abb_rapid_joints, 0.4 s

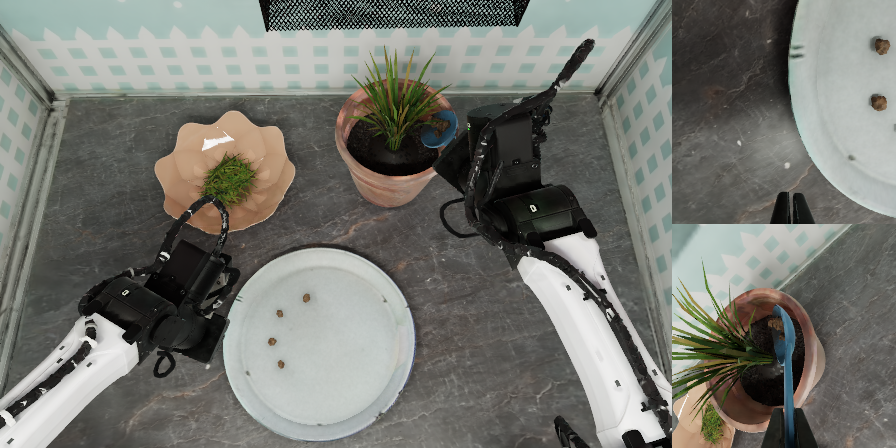R joints 15 94 89 -38 8 50, 453 -205 260, 73 6 -68, -41 -76 -50, 4. L joints -29 83 59 -58 -1 -6, 234 176 99, 12 -5 -99, -38 -93 0, 0. Camera 58 -34 916, 40 1 -91, 0 -100 -1
T_ROB_R: MoveAbsJ [14.9,93.8,89.5,-38.4,7.9,50.4], vmax, fine, tool0;
T_ROB_R: g_MoveTo 4.4;
T_ROB_L: MoveAbsJ [-29.4,83.0,58.7,-57.7,-0.6,-6.4], vmax, fine, tool0;
T_ROB_L: g_MoveTo 0.0;

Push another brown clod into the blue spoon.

T_ROB_R: MoveAbsJ [17.3,91.1,83.6,-31.4,13.4,43.4], vmax, fine, tool0;
T_ROB_R: g_MoveTo 0.0;
